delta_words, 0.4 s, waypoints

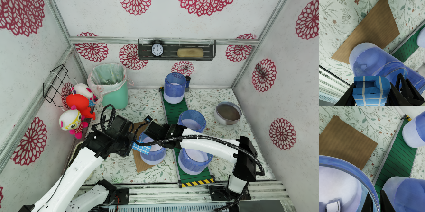R 28 703 391, -8 74 66, 70 -43 57, 9. L -115 661 301, 24 88 40, 37 -47 80, 45. Camera 888, 2 78 62, 100 -2 0

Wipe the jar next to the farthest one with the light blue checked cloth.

R left 1 down 7 tipnear 1 cw 1 close 9 L right 11 down 4 near 13 tipnear 1 cw 4 tipleft 1 close 45
